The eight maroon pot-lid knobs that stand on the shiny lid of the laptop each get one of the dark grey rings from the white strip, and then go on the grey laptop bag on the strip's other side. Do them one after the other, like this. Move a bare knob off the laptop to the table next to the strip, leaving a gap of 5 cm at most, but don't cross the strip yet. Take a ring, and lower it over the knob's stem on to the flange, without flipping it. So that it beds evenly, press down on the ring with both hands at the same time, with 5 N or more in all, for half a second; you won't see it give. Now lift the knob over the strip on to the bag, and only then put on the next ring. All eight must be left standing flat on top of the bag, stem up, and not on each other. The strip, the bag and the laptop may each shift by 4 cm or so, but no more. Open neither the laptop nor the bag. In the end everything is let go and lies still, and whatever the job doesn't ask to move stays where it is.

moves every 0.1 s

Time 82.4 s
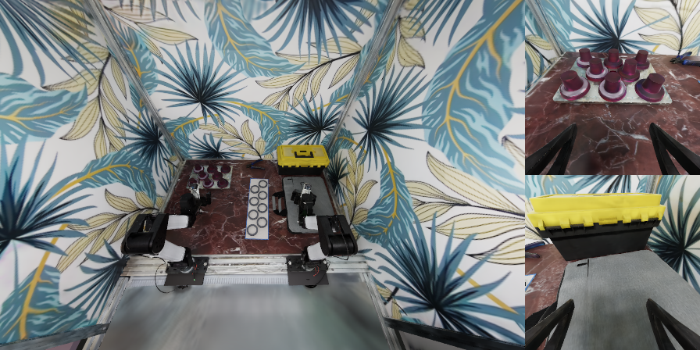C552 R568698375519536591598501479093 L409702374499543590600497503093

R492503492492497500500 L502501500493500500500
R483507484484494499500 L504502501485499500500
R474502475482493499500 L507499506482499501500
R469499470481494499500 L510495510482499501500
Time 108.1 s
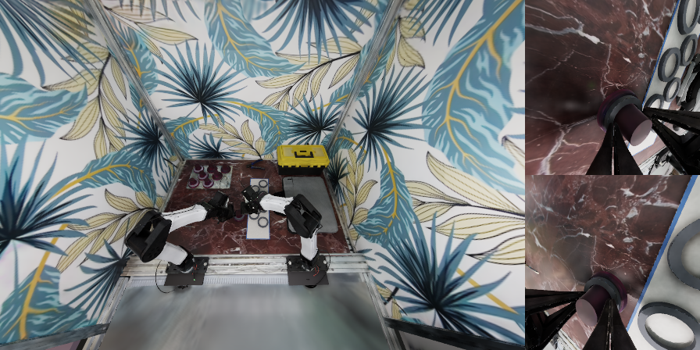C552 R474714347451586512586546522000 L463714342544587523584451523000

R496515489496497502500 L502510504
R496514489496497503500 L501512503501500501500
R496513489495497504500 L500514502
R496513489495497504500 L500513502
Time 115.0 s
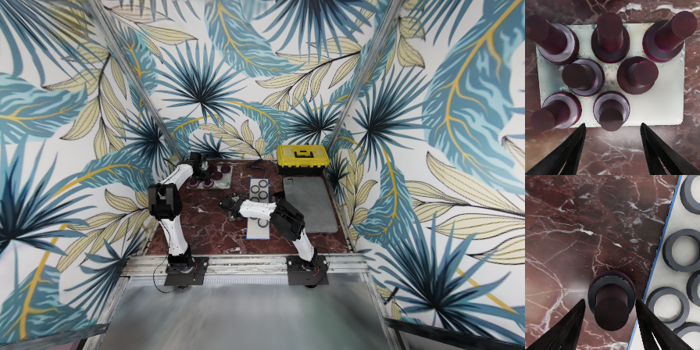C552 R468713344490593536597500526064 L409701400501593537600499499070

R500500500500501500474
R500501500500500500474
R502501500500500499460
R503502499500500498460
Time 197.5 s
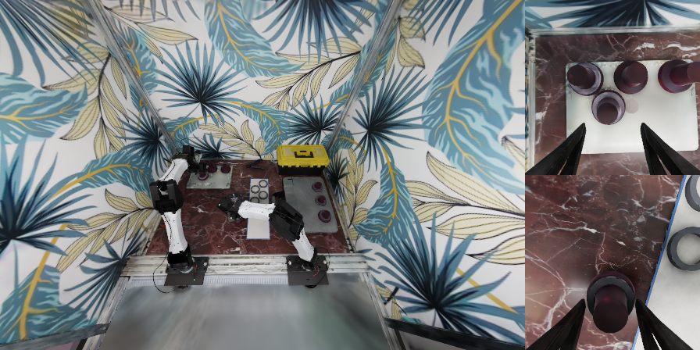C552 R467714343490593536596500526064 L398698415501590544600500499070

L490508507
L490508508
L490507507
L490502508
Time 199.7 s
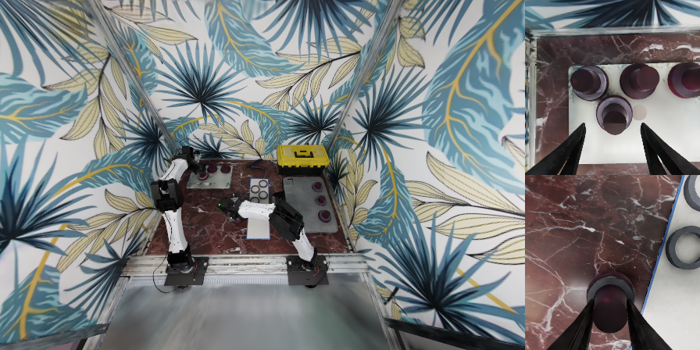C552 R468713342492593536597499526041 L395701418500589545600501499070

R504452504501501503490 L500509499500500499500
R506444508502501504490 L500518498499500499500
R509445509502501504490 L500524496
R521460512502501504490 L500526495497500499500
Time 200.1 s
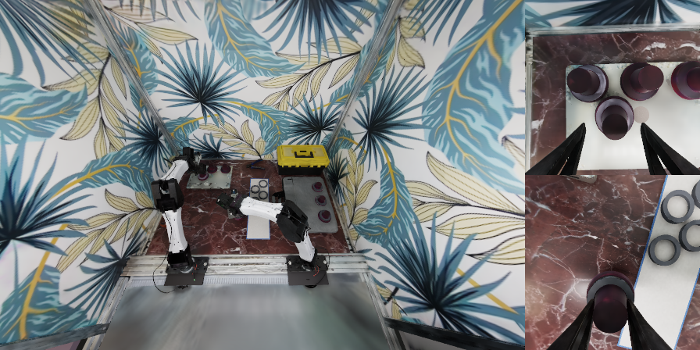C552 R469701343490592537597501525040 L395704418500589545600500499070

R534476516502502503490 L500525496
R538488515 L499521498
R537491515501501502490 L499518498
R532490516502500504490 L499515498
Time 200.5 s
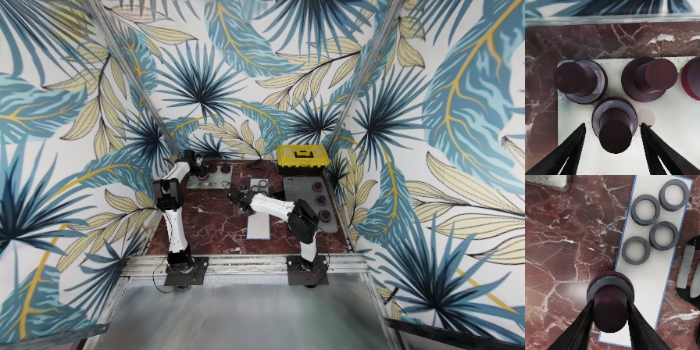C552 R483699347493593536598499521040 L395709418500589545600500499070

R530489516502500504490 L499514497
R532488518503500504490 L500513496499500500494
R533489518503499504490 L500512495499500500494
R532490516503499504490 L500511494
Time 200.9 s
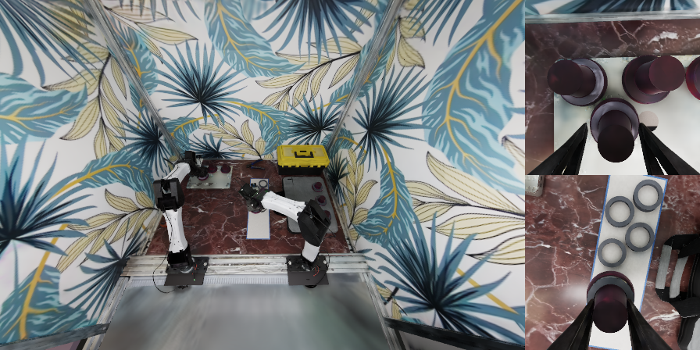C552 R496699351494593537599499517040 L395711418500589545600500499065

R533490516503499504490 L500508494499500500473
R533490517503499504490 L500505494500500500473
R531490516503498503490 L500503494500500500486
R533491517503498503490 L499505491498500500460
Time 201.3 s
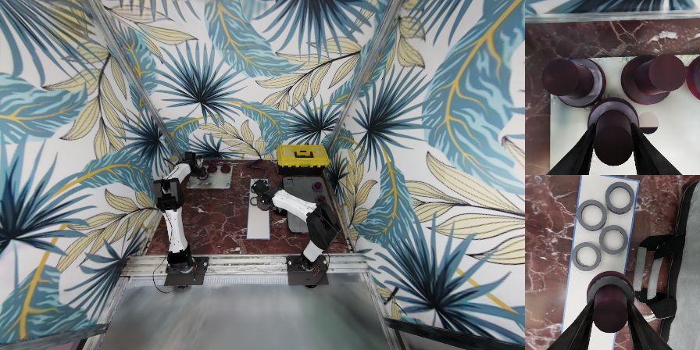C552 R509699355495593537599500514040 L395712419501589546600500499044

R533491517503498503490 L499505490497500500460
R532491516503498503490 L499505489497500500460
R532491517503498503490 L499494490
R533491517503498503490 L499482492498499500490
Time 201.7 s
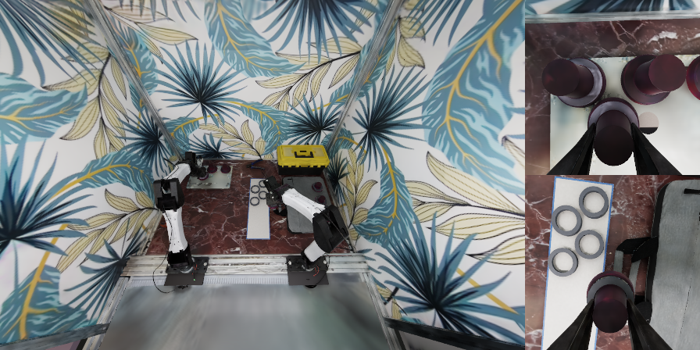C552 R522699360496593537599500510040 L395712418501589546600500499044

R532491516503498503490 L499474493499499500490
R533491516504498502490 L508470485500498501490
R533491517504497502490 L517468479502497501490
R532491517504497502490 L522467474503497502490
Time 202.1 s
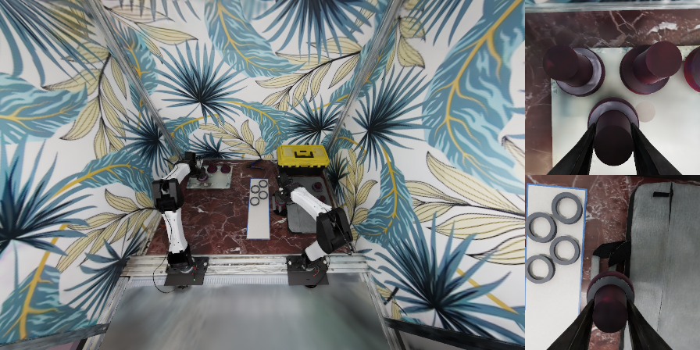C552 R535699364498593537600500507040 L397710413500591542600500500044

R532492520504498502490 L528468473505497501490
R532492522504498502490 L530471474507497501490
R531493524504497502490 L527477472506497501490
R532493524504497502490 L526480472506496501490
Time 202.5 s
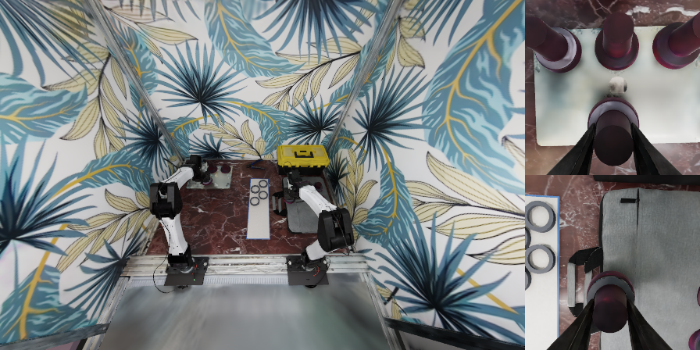C552 R548699368500593537600499503040 L407707403500591542600501499044

R532493525504497502490 L526481473506496501490
R533491525504498502490 L526481471506496500490
R533490524504498502490 L526482471506496500490
R533491523504498501490 L526482470506496500490
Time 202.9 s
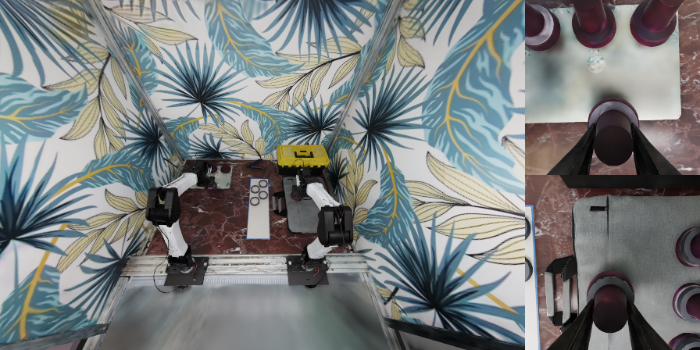C552 R561699372501593536600500499040 L417706393500591542600501499044

R533492521503498501490 L525484471505495500490
R531494520503497501490 L526485470505495500490
R529494519503496502490 L525486469505495500490
R526495518503495502490 L524487468505495500490
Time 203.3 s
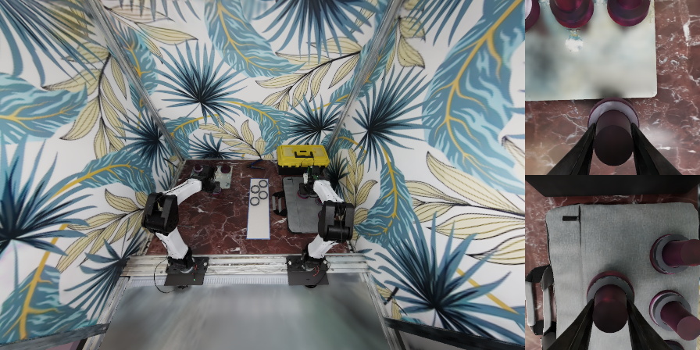C552 R572699376502593536600499497040 L428706382500591542600501499044

R520499516504495501490 L523487468504495501490
R515503515504496501490 L522488468504495501490
R512507514504496501490 L521490467503495501490
R508509512504497502490 L520492464502494501490
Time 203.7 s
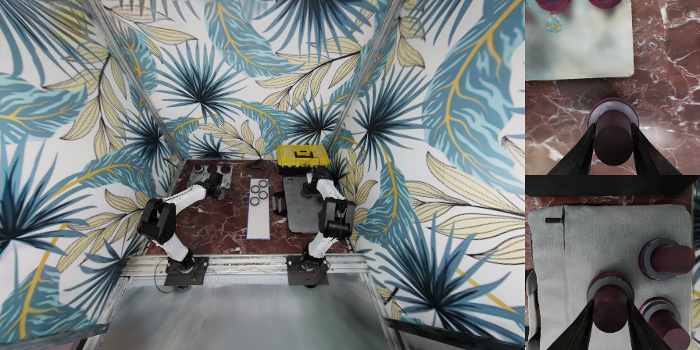C552 R578702378502593536600499498040 L438705373499590543600502498044

R505510509503497502490 L520492463502494501490
R501511506502497502490 L518493463502494501490
R499510504502497502490 L518494463502494501490
R499510504502498502490 L517494463502494502490
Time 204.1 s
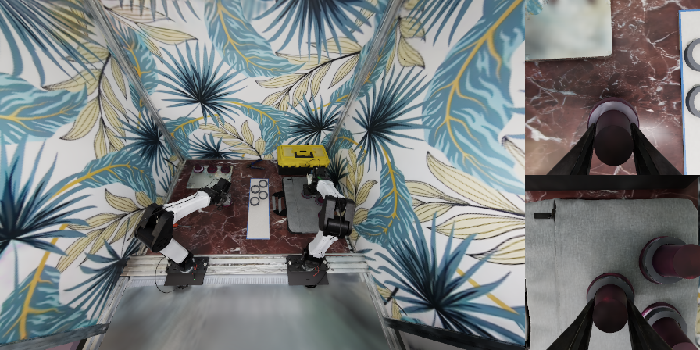C552 R579705378501593536600499498040 L448705362500590544600502498044

R499508504502498502490 L516494465502494502490
R499508503502498502506 L517493466502494501490
R499508501 L517492467503493501490
R499509499500498502500 L515492468503493501490
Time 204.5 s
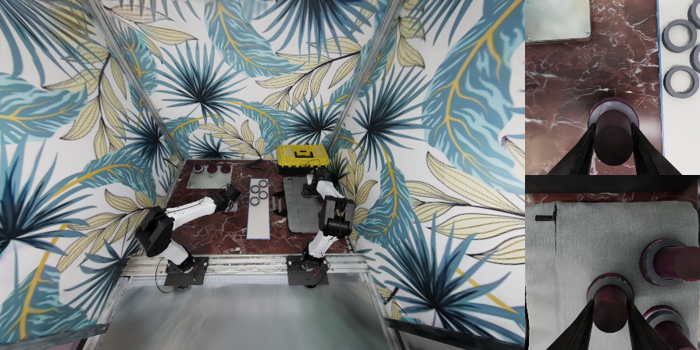C552 R579705379501593538600500499041 L459704352500590544600501497044

R499503501499498502518 L514501470503494502490
R499497502499498502518 L512509472502495502490
R500495503499498502511 L508513477502495503490
R500479503501499501500 L503522485501495503490
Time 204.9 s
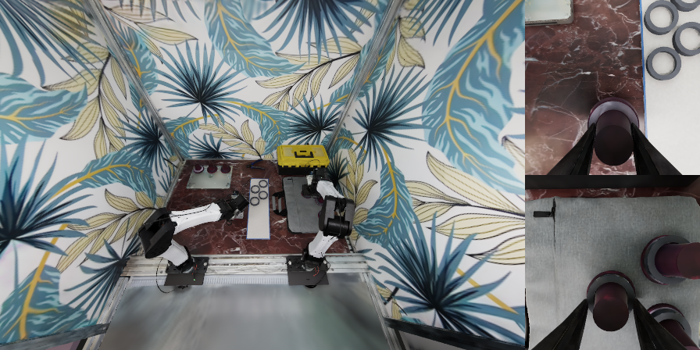C552 R578705378501593536600500499057 L467706343500590544600501497044

R500465503503499501500 L499526493502496502490
R493455503504501500500 L494523497503496501490
R484449502504502499500 L493517499503497501490
R483453501504503499500 L494510500503498501490
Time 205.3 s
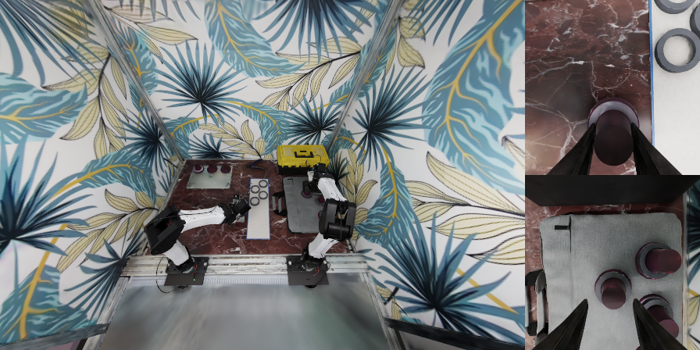C552 R576695379501592538600500498057 L467714342500590544600501498044

R472472499503503500500 L494507500503498502490
R467489495502504500500 L492508498502498503490
R462498495501505500500 L490508497502498503490
R460500494501505501500 L489507496502498504504
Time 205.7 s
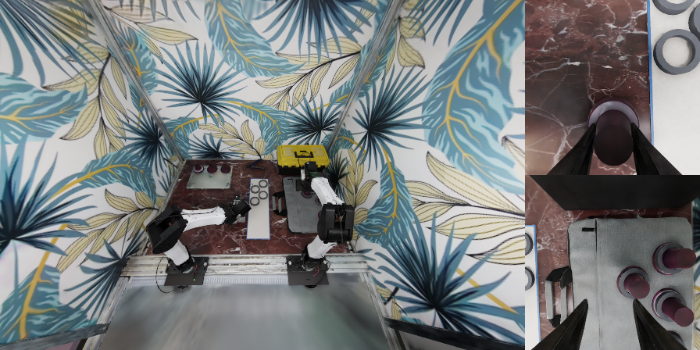C552 R564692377502592538600499498057 L468715343500589545600500498044

R461497496503506501500 L488507495501498504500
R463494497504506501500 L487507494500498504500
R462494499503506500500 L489502495500498504518
R462495501503506500500 L490496497500498503518
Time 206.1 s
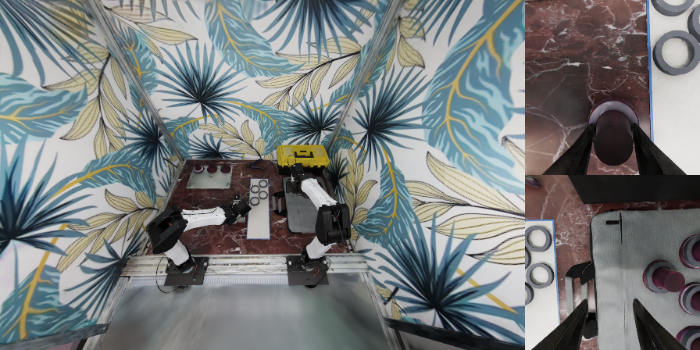C552 R550693375502593538600499496057 L468715343500589546600500499055

R462497502501506500500 L492491498501498503512
R462498502501506500510 L491484498501498503500
R461498502501506500510 L492476497501498502500
R461498500501506500506 L491471496501498502500
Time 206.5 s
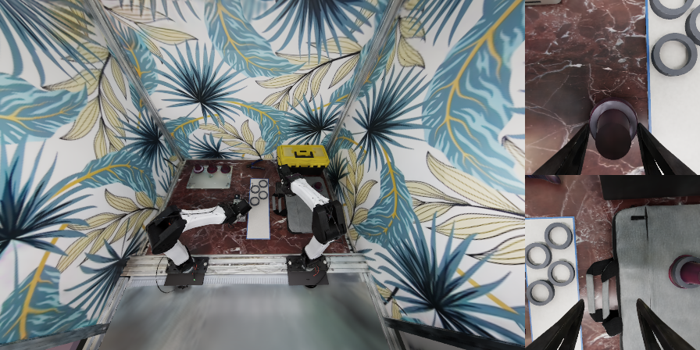C552 R535694373503593537600499495067 L468713343500589545600501499061

R460497500502506500511 L490466495501498501500
R461497501502506500511 L490465493501499500500
R461497500502506500505 L490466492
R461498501502506500510 L482476487496499496500
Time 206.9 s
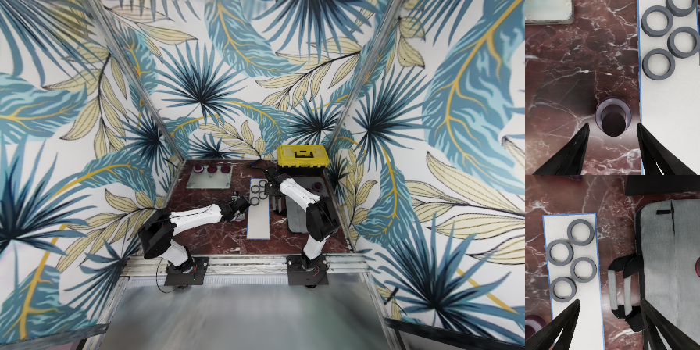C552 R521694371503593538600500493080 L468703343502589546600499499061

R460499501502505500510 L474486484493499493500
R460501501502505500506 L467494480489499490500
R461506502502505501500 L463500480488499489500
R462510504503504501500 L467501479488500488500
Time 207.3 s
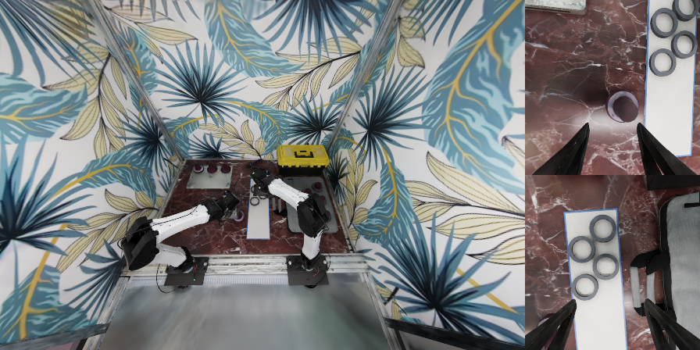C552 R507696370503592538600501492087 L459700340510591540599488503061

R462513506504504502500 L471500479489500487500
R462518506504502502500 L473498479489500486480
R463521507504501503500 L473498478489500486480
R464523507503501503500 L474499477489501486489
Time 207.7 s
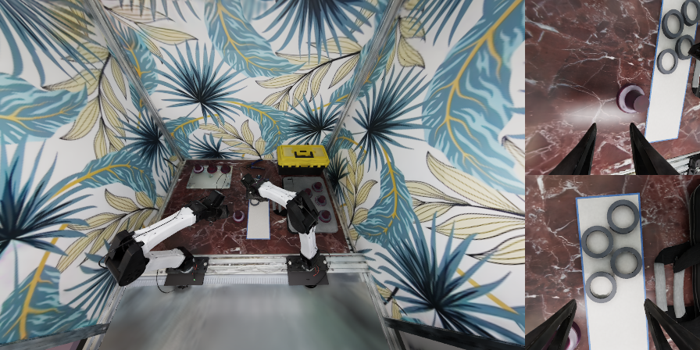C552 R496705368502593538600501492087 L450699337522592533596473509042

R474514509503501503500 L483501479491502490500
R485515508503502501500 L484498481492502489478
R494515506503502500500 L483496483492502488478
R498519505503502499500 L479494485493500487489
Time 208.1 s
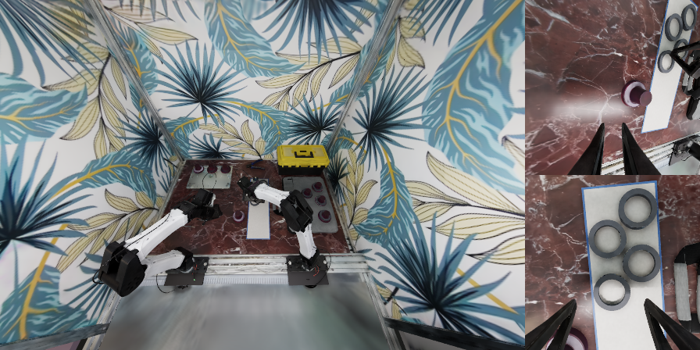C552 R492710369501592539600502491087 L443697336532590529592463514021

R500520502 L486495484494502489500
R501519500500500497500 L491500484494502491479
R500514501 L492503486494502493479
R500512502 L490504488494500494493
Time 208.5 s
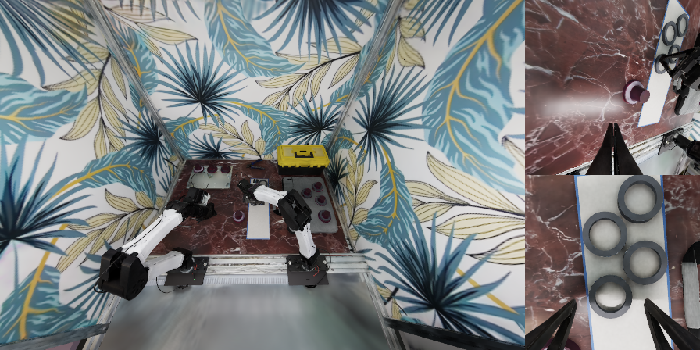C552 R492714368502592538600501490087 L439695336539588527588456517000

R501512501 L491504489495500495500
R501512500500499498500 L493505489495499495500
R501512500 L493506490495499495500
R501512500 L493506490494499495500
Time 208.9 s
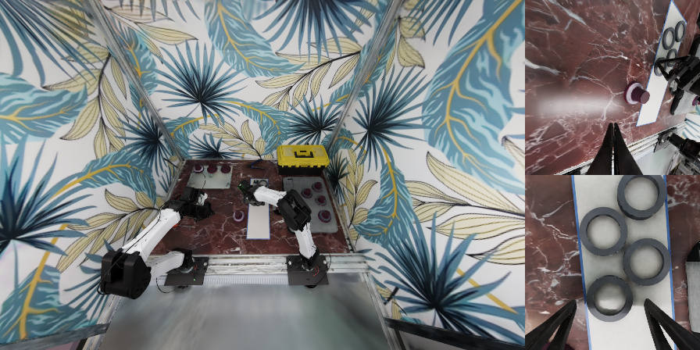C552 R492716368502592538600501490087 L436695336542587527586452520000

R501511500 L494506490495500496500
R501509501 L498505489495501497500
R500507501 L500504489497501498500
R500506501 L501504489497501498500
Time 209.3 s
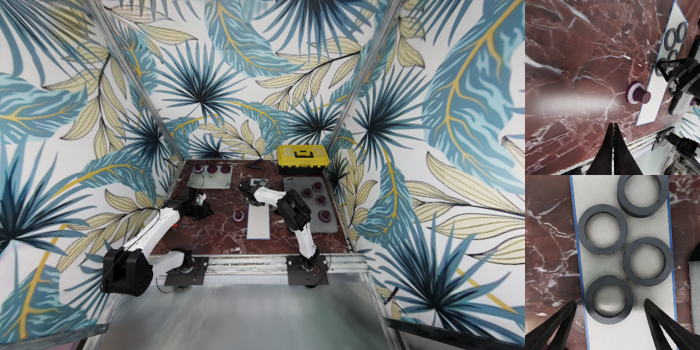C552 R492717368502592538600501490087 L435696336543587525585451522000

R500506501 L500504489497501498500
R501506501 L500504489497501499500
R501506500 L500504489497500499500
R500503501 L500503491
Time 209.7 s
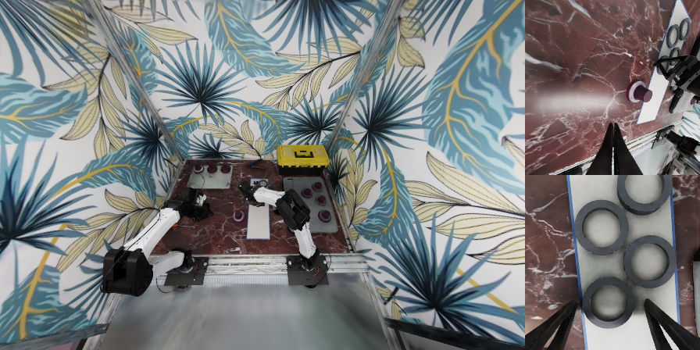C552 R492718368503593538600501490087 L435697335544587523584451522000

L500501494
L500498497
hold
hold
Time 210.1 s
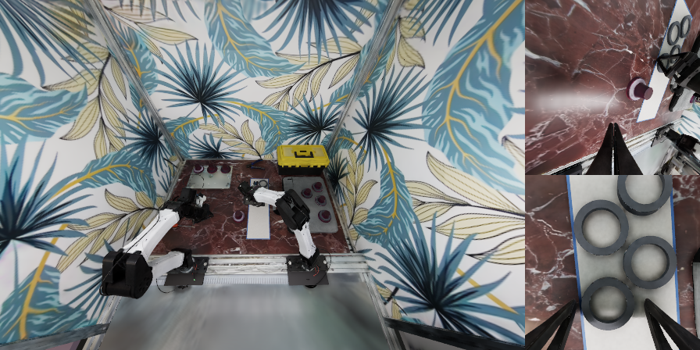C552 R493719368504592538600500491087 L435697333544587523584451522000

hold
hold
hold
R500500500499500500476
R500500500499500500476
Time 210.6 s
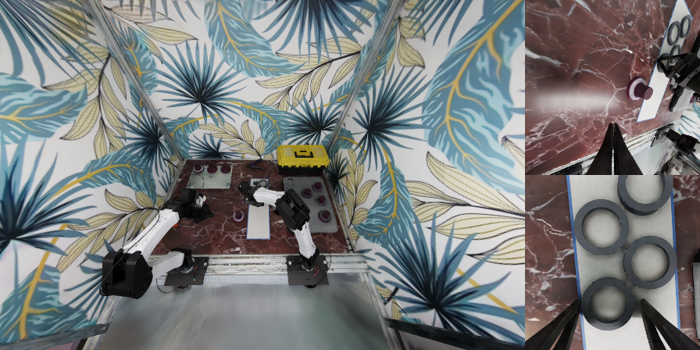C552 R493719368504592538600499491071 L435697333544587523584451522000

R500500499499500500460
R501501498498500500460
R500486499499500500460
R499471500500500501460
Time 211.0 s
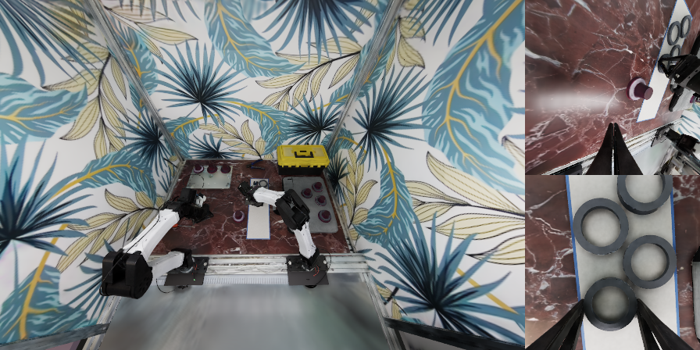C552 R493718368505593537600499491065 L435697333544587523584451522000

R499466501
R494457496501497503490
R491450490501494503490
R483448482501491504490
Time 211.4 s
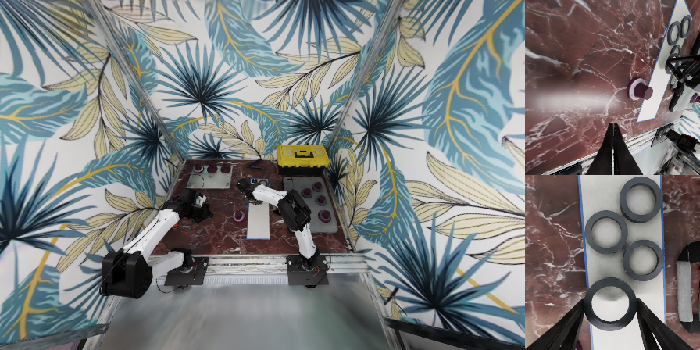C552 R491710367504593537600498494065 L435697333544587523584451522000

R476451478502489504490
R474462472501488504490
R473470469500489503490
R473476468500489503490 L500500501
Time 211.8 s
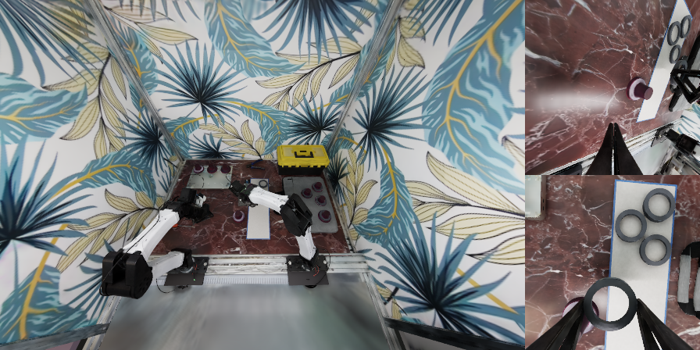C552 R482703358498592538600499507065 L435697333544587523584451522000

R472477469501490503490
R472485470500490502490 L501504501
R475491473499491501490 L502507501
R482493482499494501490 L502507501
